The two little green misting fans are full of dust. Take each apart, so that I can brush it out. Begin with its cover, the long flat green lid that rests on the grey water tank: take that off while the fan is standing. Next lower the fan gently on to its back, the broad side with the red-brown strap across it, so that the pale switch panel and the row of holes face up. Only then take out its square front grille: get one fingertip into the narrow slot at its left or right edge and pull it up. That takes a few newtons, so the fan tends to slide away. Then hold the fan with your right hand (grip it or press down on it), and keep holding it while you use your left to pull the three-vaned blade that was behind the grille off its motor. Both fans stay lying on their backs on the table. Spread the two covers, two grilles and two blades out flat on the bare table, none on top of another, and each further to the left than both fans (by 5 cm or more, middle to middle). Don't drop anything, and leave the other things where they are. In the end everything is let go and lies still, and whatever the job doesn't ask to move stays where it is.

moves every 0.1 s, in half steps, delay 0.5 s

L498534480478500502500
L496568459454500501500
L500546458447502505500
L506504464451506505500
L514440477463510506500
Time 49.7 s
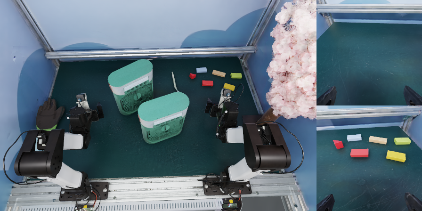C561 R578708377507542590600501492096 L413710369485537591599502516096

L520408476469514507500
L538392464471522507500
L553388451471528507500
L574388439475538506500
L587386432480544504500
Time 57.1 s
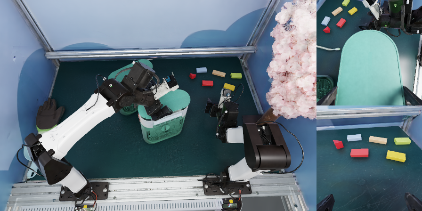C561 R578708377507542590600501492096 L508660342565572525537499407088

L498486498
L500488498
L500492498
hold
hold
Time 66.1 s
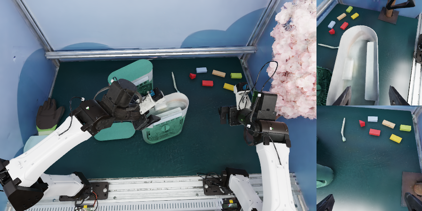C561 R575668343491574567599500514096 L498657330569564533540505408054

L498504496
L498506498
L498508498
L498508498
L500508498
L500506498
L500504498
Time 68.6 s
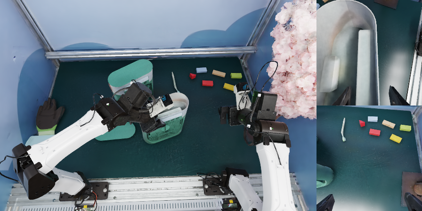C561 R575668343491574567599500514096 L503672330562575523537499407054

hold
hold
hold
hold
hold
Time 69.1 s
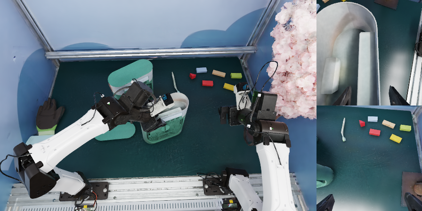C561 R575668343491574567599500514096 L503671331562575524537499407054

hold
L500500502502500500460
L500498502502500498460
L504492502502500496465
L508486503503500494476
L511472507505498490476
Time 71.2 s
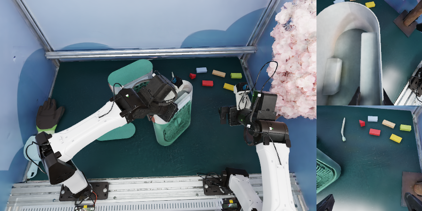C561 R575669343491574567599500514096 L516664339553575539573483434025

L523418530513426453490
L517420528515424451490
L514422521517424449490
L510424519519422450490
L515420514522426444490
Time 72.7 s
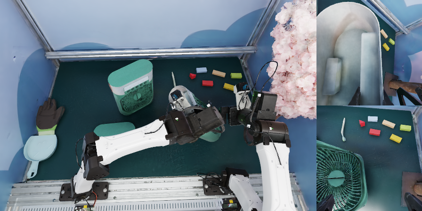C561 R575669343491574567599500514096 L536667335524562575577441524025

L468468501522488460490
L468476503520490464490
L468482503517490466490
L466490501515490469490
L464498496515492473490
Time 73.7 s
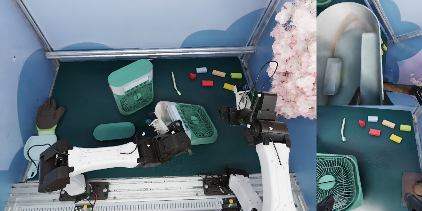C561 R575669343491574567599500514096 L521678329533546582556420523025

L457516488513494473488
L461510488513494469494
L459518490513494475500
L461524492512494481500
L461530492509494489500
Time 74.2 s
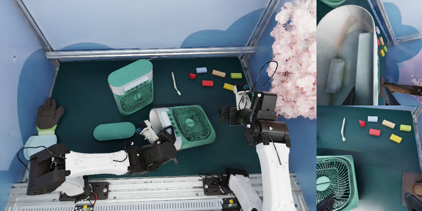C561 R575669343491574567599500514096 L511690326535542584550416521035

L464530494509494493508
L468534497507494495500
L468538497506496499500
L468542497506496503500
L466548497503496510500
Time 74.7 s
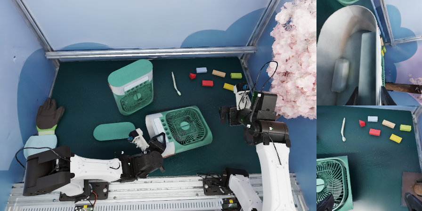C561 R575669343491574567599500514096 L505698323540535585540410518030

L464554496502496516500
L462552496500496520500
L462552496500498522500
L466546497500498524500
L466544497500498524500
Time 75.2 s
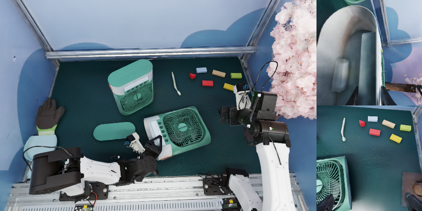C561 R575669343491574567599500514096 L502702322542529586532407516030

L466542497499498526532
L466542497499498526532
L472530497500498520517
L478520498503498514500
L480516498503498510500
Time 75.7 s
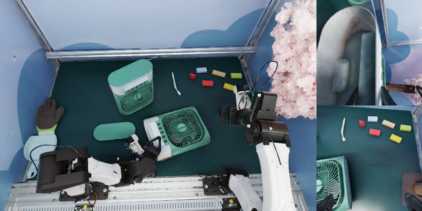C561 R575669343491574567599500514096 L501705322542527587529406516030

L488508499501500506500
L496502500
L502496500
L502496500
L502496500
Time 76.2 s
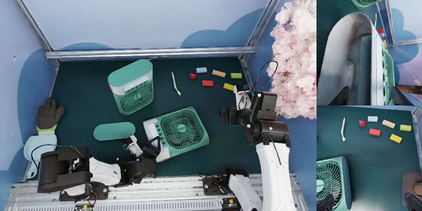C561 R575669343491574567599500514096 L499709321539532586537409517061

L502496500
L502496500
hold
hold
hold
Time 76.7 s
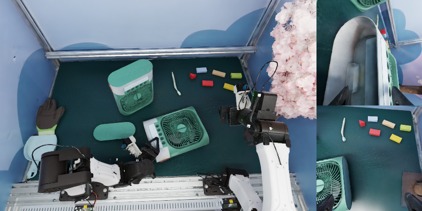C561 R575669343491574567599500514096 L497711321538533587541410516061

hold
L494500497500498502500
L486502497
L467506491499498510500
L451510487498498516500
L430516477499502532500
L416522474500504544500
L425512470504514561500
L438500472507522571500
L466480477510530579500
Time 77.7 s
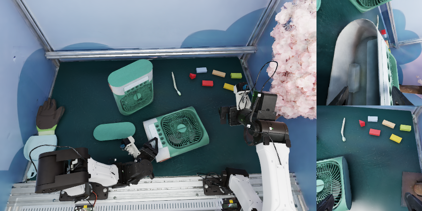C561 R575669343491574567599500514096 L495711320538533587542411516061

L484470480511536588500
L500464482511540592495
L502466478509544595494
L498478478505546597494
L494482479502548599500
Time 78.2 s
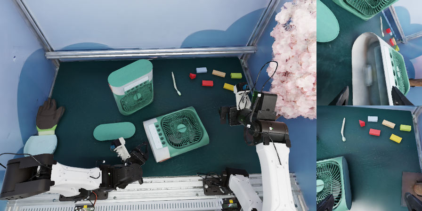C561 R575669343491574567599500514096 L483708316536539585561421510061

L494486479499548596500
L496488480497550596500
L500492480495550596500
L504492482493552596500
L516492485489554593494
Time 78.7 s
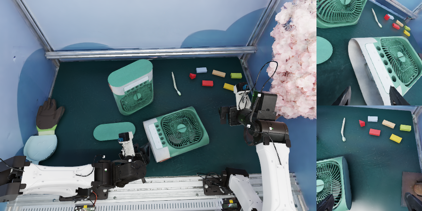C561 R575669343491574567599500514096 L485698313535548580587452490055

L523492488487554591494
L543498496483556587500
L556502500482558585500
L581514512480556576500
L598524522479554568500
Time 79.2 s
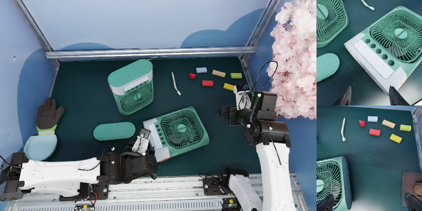C561 R575669343491574567599500514096 L489691310528566570591505459053

L607540533480546556500
L609552541481542546500
L592554541485532535500
L577552538487524527500
L548540525490516519500
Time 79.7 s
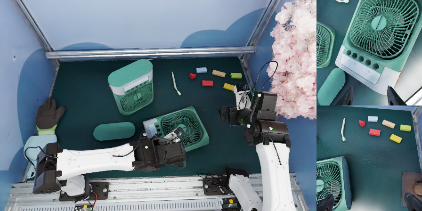C561 R575669343491574567599500514096 L505688312515581557562537431049

L528528517493510513500
L506518505493506509500
L498510502495502508500
L494510499495500506500
L494508501495498506500
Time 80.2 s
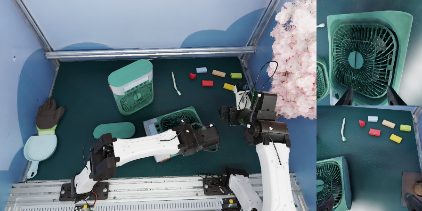C561 R575669343491574567599500514096 L528696321509587549539542418049

L494510501495498506500
L496510502495498506500
L496510500
L496510500
L496506498
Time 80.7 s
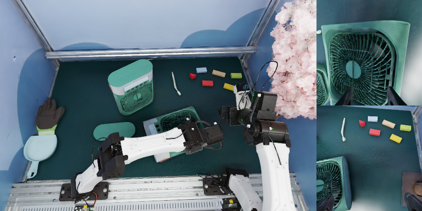C561 R575669343491574567599500514096 L532699323508588547533542416049

hold
hold
hold
hold
L502502502
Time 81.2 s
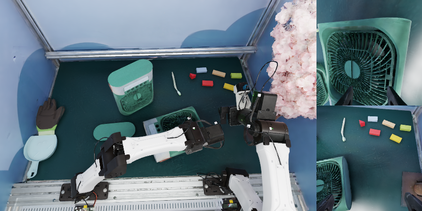C561 R575669343491574567599500514096 L532700324506589546533541415049

L502504502
L502512504
L502520504500498502500
L503530506499498506500
L503538506499498508500
L503536508499498506500
L501528510500498504500
L501520512500496502500
L501520512
L501518512500496502500
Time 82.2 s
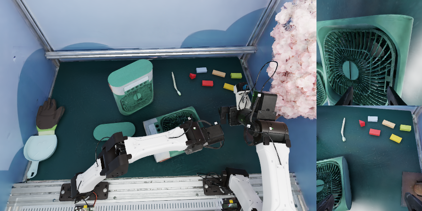C561 R575669343491574567599500514096 L532703324504589545532541415049

L501516510
L501512508
L502510504
L500510504
L500510504
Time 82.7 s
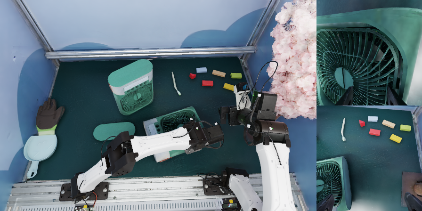C561 R575669343491574567599500514096 L531708326500590544531542415049

L500510504
L500508504
L500508504
L500508504
L500508504
L500508502
L507502509508500499500
L515496514517504496500
L509494515522504498500
L499490510528506503500
L493488507529506507500
L487486507531504511500
L485482507531504515500
L483480506530502517500
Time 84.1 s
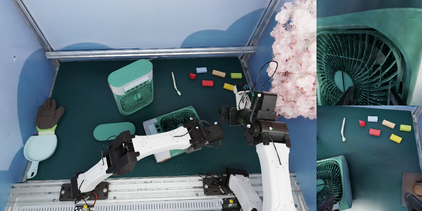C561 R575669343491574567599500514096 L532709327500589545532543415049

L481476506528502519500
L479470506528500521500
L479460508528500521493
L479448508528500519493
L487432509529502515485
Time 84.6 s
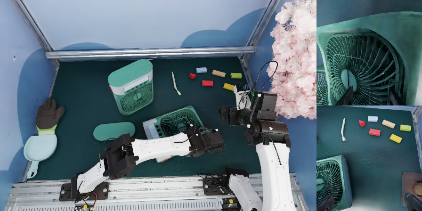C561 R575669343491574567599500514096 L532707327501581559528556422049

L491420511529502513489
L494416518527502509481
L492418521523502508486
L490430519519502508482
L490434517515502508489
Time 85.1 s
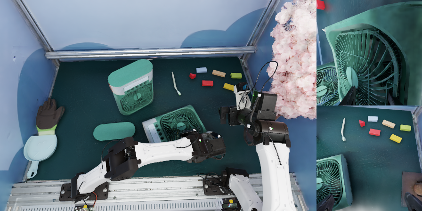C561 R575669343491574567599500514096 L531705328495573568522567430040

L491446513512500505488
L493462505504502504491
L495482493496502504495
L493492485493504507500
L490488481493504509500
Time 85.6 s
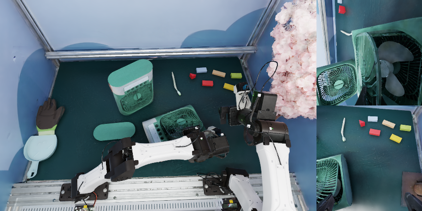C561 R575669343491574567599500514096 L531694332494564577521576439011

L486484477493504513500
L486470475493504511496
L486458475495504512496
L496444478498504502496
L498452480
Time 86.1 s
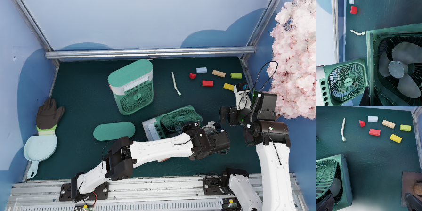C561 R575669343491574567599500514096 L530689335492559580522580444004

L496468481
L494482483
L496482483
L497482486
L497482486
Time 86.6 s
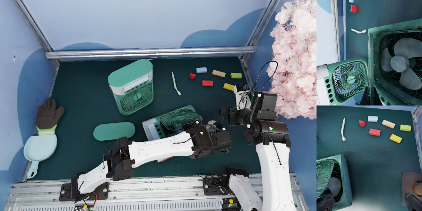C561 R575669343491574567599500514096 L529684333491561579520579442004

L499484488
L499488492
L498490498
L498494502
L498496502
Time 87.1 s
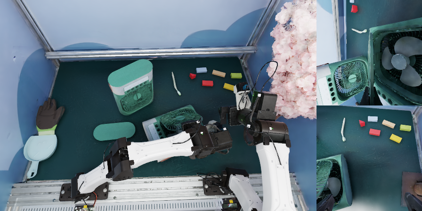C561 R575669343491574567599500514096 L529683333491561579519579441004

hold
L498496502
L498496502
hold
hold
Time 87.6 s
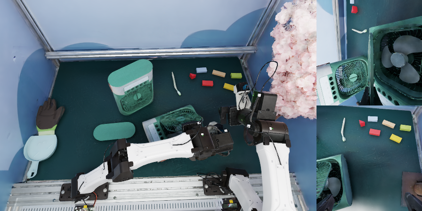C561 R575669343491574567599500514096 L529682331492561579518579441004

L486494499498494496496
L472488497495490491496
L436470494491484487496
L405448489488480483496
L373428485488474479496
L357422482488470475496
L346442475488468479496
L342466470488466483496
L340494468487464489496
L342510468487462491496
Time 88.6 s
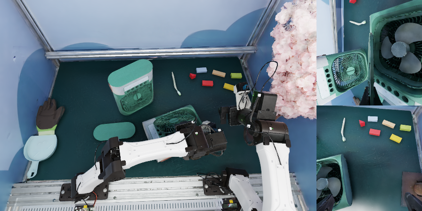C561 R575669343491574567599500514096 L519679329488565575524576439004

L344526471489456493496
L346536473492454495496
L350550477496448500496
L351560479498444502496
L355568484502438504496
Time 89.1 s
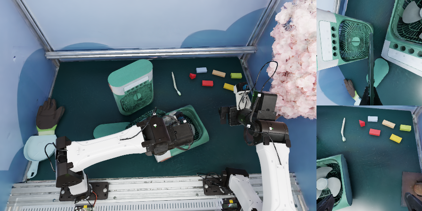C561 R575669343491574567599500514096 L488669325482570569546568442004

L357572484503436506496
L361576482507432511496
L367578481509430511496
L378578478511434513496
L388576479511438513496
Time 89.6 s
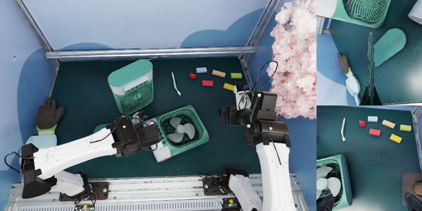C561 R575669343491574567599500514096 L457677320462573558563566458004

L415570482509454511496
L437566486507466511496
L466560495505484511514
L482556500503494508500
L493550505503498506500
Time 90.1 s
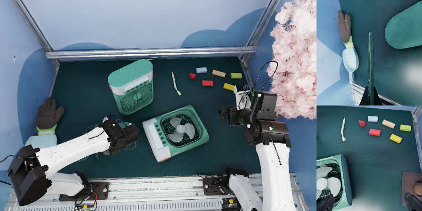C561 R575669343491574567599500514096 L428694315434567534568572489004

L495546506504500504493
L495546506
L494546503
L494548501498500504510
L496552498498498502510
